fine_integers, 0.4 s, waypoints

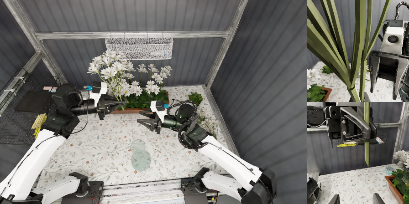R 205 -7 373, 20 98 3, 98 -20 -1, 35. L 238 70 431, 21 -98 -6, -98 -21 -1, 5. Camera -123 -39 880, 63 -3 -78, -3 -100 2
20528,-682,37281,-13346,-10809,-13619,3484,23821,7023,43113,14073,-11472,13318,492

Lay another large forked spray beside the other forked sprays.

21712,-431,38481,-13382,-10428,-14059,3552,23837,6872,42627,14174,-11446,13055,345
